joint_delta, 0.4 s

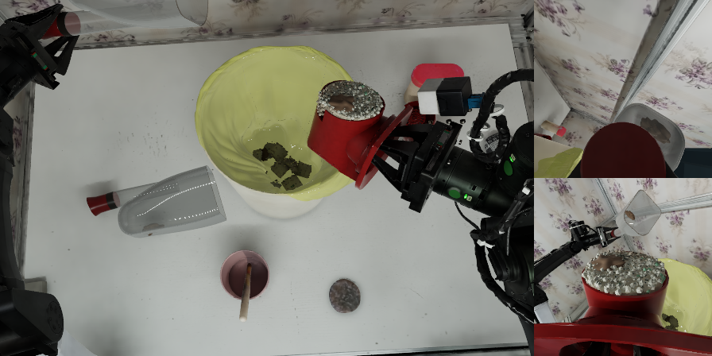R joints 10 84 97 -34 -49 11, 350 -110 448, 48 85 -22, 74 -52 -42, 19. L joints 15 116 113 -13 46 -100, 575 333 362, 83 -53 -19, 35 22 91, 39. Camera 152 -1 1013, 26 3 -97, 0 -100 -3

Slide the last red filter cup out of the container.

R525523559425569344481 L520577568316481655461
